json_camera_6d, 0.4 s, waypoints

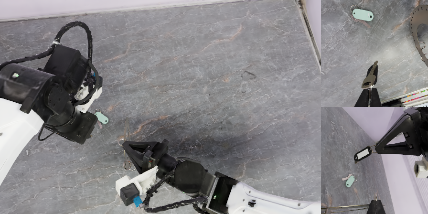R -75 93 588, -86 -40 32, 11 -75 -65, 2. L -189 55 590, -2 34 94, 91 40 -13, 2. Camera 741, 0 -33 -94
{"right": {"position": [-0.075, 0.093, 0.588], "rotation": [-0.502, 0.520, -0.691, 0.112, -0.753, -0.648], "gripper": 0.002}, "left": {"position": [-0.189, 0.055, 0.590], "rotation": [0.424, -0.850, 0.314, 0.906, 0.404, -0.127], "gripper": 0.002}}

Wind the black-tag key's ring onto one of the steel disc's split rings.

{"right": {"position": [-0.083, 0.088, 0.585], "rotation": [-0.416, 0.771, -0.483, 0.061, -0.506, -0.861], "gripper": 0.000}, "left": {"position": [-0.145, 0.060, 0.580], "rotation": [0.402, -0.846, 0.351, 0.915, 0.381, -0.130], "gripper": 0.000}}
